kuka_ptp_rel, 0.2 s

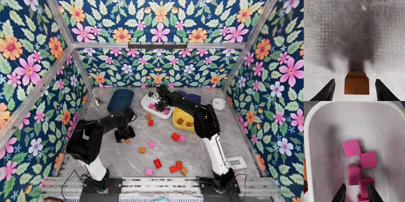R joints 33 134 113 -37 1 -23, 494 0 68, 44 27 -86, 77 -60 21, 35. L joints -19 95 55 -49 1 -44, 255 211 29, 0 0 -100, 40 -92 0, 68. Camera -152 50 875, 65 0 -76, 0 -100 0

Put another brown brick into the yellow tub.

R: PTP_REL {A1 0.30, A2 -1.29, A3 2.58, A4 -5.97, A5 0.03, A6 0.74}
R: GRIP(30.5)
L: PTP_REL {A1 0.07, A2 -0.17, A3 -0.01, A4 -0.11, A5 0.00, A6 0.08}
